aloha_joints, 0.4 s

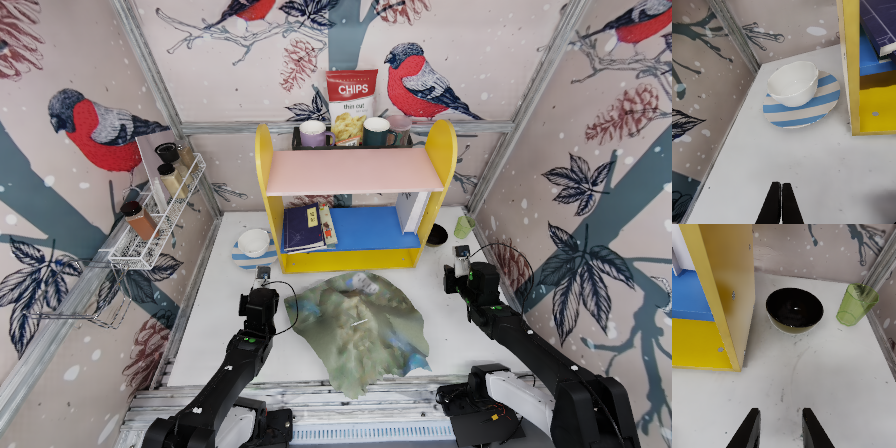R joints -1 57 25 5 7 -5, 330 -324 149, 88 -10 -46, -5 -99 11, 25. L joints -15 60 23 13 -29 9, 332 290 157, 90 24 -36, 11 -93 -35, 0. Camera -104 106 890, 67 -9 -74, -12 -99 0
[-0.270, 1.052, 0.398, 0.234, -0.511, 0.161, 0.00, -0.020, 1.000, 0.436, 0.090, 0.116, -0.086, 0.27]

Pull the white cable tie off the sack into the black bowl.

[-0.561, 0.862, 0.542, -0.306, -0.705, 0.211, 0.00, 0.051, 0.899, 0.670, -0.443, -0.090, -0.312, 0.26]
